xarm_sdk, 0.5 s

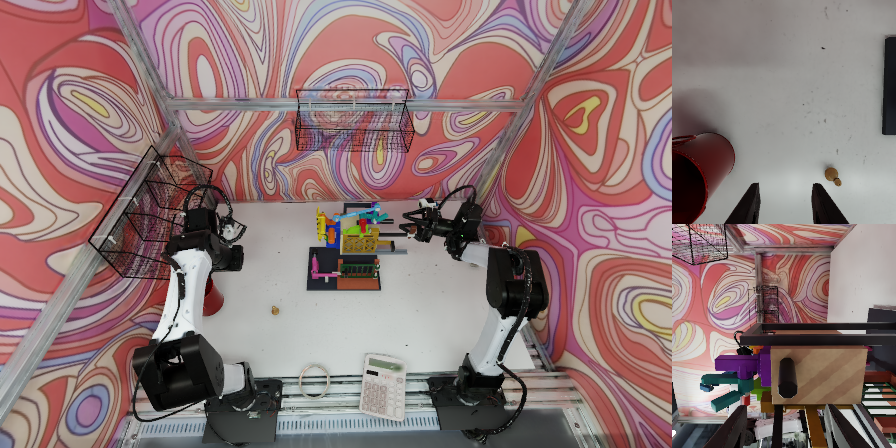R 438 -172 224, 24 97 0, -1 0 -100, 49. L 309 347 200, 40 -5 -91, -1 -100 5, 32. Camera -123 65 890, 64 -2 -77, -2 -100 1
right.set_servo_cartesian([437.9, -172.0, 223.5, -90.1, 0.6, -13.9])
right.set_gripper_position(459)
left.set_servo_cartesian([309.3, 347.0, 200.3, 176.9, -23.7, 0.8])
left.set_gripper_position(301)

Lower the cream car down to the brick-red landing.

right.set_servo_cartesian([433.3, -154.1, 221.5, -90.0, 0.1, -12.0])
right.set_gripper_position(462)
left.set_servo_cartesian([309.2, 346.8, 200.3, 176.9, -23.7, 0.8])
left.set_gripper_position(310)
